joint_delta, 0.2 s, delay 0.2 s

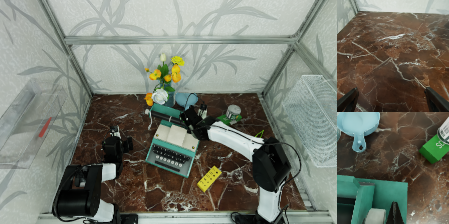R joints 40 114 89 -41 32 48, 411 -80 112, 61 -20 -77, -28 -96 2, 0. L joints 2 88 22 37 -11 -3, 371 334 58, 85 17 -49, 18 -98 -3, 97. Camera -79 74 873, 61 0 -79, 0 -100 0

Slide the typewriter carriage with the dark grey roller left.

R373365367601398298579 L344367646116472478500
